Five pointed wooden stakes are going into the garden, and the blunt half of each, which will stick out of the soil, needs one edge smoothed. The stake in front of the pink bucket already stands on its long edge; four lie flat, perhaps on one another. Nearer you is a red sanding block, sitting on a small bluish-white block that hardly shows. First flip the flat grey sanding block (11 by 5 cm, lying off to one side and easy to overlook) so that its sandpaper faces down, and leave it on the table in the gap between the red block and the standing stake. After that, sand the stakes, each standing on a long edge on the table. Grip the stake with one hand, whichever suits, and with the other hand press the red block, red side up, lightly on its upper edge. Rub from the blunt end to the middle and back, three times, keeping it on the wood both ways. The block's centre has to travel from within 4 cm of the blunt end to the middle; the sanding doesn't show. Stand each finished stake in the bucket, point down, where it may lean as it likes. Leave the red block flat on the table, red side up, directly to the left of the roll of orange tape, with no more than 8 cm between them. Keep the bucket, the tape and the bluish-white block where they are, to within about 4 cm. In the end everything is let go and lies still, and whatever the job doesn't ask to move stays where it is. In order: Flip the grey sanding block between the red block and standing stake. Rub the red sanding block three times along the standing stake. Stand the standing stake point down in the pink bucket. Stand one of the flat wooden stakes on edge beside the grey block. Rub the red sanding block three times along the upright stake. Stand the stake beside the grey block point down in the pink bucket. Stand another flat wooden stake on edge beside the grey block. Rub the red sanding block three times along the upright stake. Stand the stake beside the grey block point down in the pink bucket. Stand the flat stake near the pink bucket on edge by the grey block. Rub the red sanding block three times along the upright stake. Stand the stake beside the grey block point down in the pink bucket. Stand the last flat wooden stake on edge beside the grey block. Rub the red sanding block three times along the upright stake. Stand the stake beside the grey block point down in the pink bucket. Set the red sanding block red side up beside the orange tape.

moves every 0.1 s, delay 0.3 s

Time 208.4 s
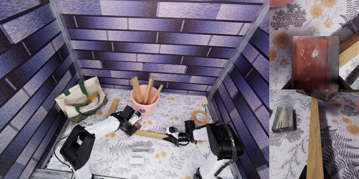C545 R551716347411542518520501598018 L497708359531591526566499425062

R501503500 L501470496502502499490
R501503500 L498490491
R501503500 L497503490497502502490
R501503500 L498502492498502501490
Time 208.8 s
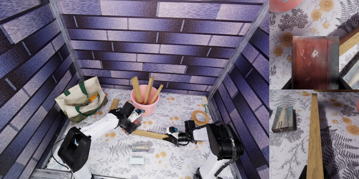C545 R551716347411542518520501598018 L497699359531591527566500425062

R501503500 L499501494
R501503500 L500501495
R501503500 L500501496
R501503500 L500501496
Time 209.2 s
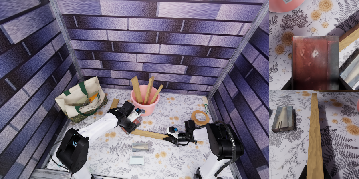C545 R551716347411542518520501598018 L496698358530592526566500425062

R501503500 L500500497
R501503500 L501499499
R501503500
R501503500
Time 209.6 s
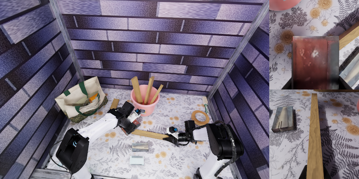C545 R551716347411542518520501598018 L496698357529592525565500424062

R501503500
R501502499 L497500496
R501502499 L494500493
R501500498499501498508 L486501484500499499490
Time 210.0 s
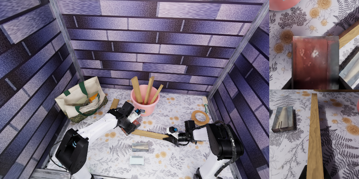C545 R551716347411542518520501598018 L496698357530592525565499424062

R501499498499500499500 L481501478501498499490
R501497498498500499521 L475503473
R501495497498500499520 L472503473501497499490
R500492498499500500512 L475503477501497499490
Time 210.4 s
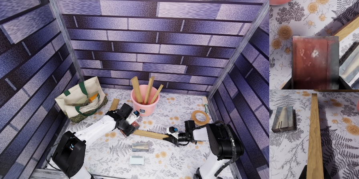C545 R551716347411542518520501598018 L493698353530592524564499424062

R499486500501500501519 L476508478502497499490
R499482502502500502518 L476514477502497499490
R499480503503500502510 L478515480502497500490
R496479505502500499500 L481521484502497499490
